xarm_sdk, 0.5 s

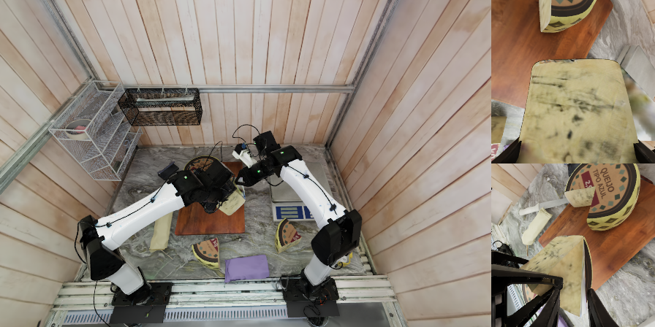R 323 -56 259, 16 64 -75, 68 -62 -39, 25. L 282 9 220, 44 -24 -87, 50 -74 45, 87. Camera -114 -66 890, 63 -2 -77, -2 -100 0
right.set_servo_cartesian([322.8, -56.2, 259.1, -152.6, -32.6, 32.4])
right.set_gripper_position(225)
left.set_servo_cartesian([281.7, 8.7, 220.4, 152.4, -11.9, 40.3])
left.set_gripper_position(775)

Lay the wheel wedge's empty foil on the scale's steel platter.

right.set_servo_cartesian([329.1, -56.9, 251.8, -154.0, -32.8, 32.0])
right.set_gripper_position(36)
left.set_servo_cartesian([281.7, 8.7, 220.4, 152.4, -11.9, 40.2])
left.set_gripper_position(760)
